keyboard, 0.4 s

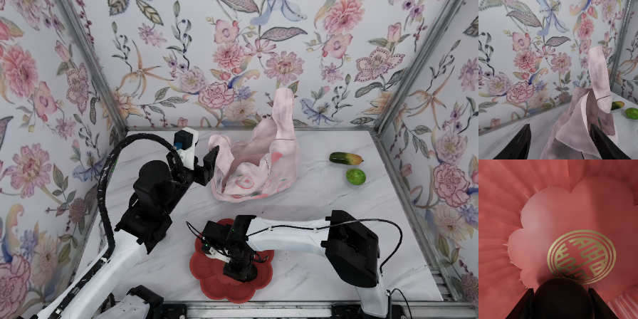R 2 839 263, -1 100 -3, 36 3 93, 53. L -85 505 459, 45 -2 89, 89 3 -45, 59. Camera 868, 0 77 64, 100 0 0

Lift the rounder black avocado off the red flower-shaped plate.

R> r12 x7
